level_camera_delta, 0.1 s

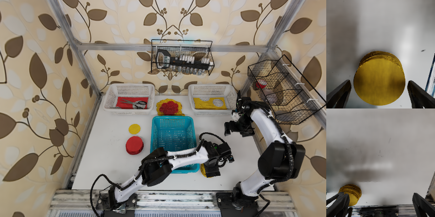R 403 749 403, 0 100 -1, 100 0 -6, 93. L 263 843 258, 28 96 2, 8 0 -100, 85. Camera 900, 0 79 62, 100 0 0

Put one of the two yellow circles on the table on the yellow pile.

R500500500500500500501 L500500500500500501508
